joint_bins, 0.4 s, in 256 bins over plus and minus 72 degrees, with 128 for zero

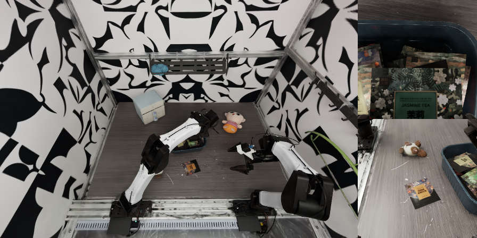R joints -13 75 48 -81 -66 -110, 183 -189 185, 7 91 -40, 100 -8 0, 87. L joints -49 130 122 -69 -20 -56, 365 -26 130, 39 8 -92, 17 -98 -2, 77. Camera -124 71 883, 63 -1 -78, -1 -100 0

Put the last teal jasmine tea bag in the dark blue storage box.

128 128 128 128 128 128 255 128 127 119 135 128 128 221
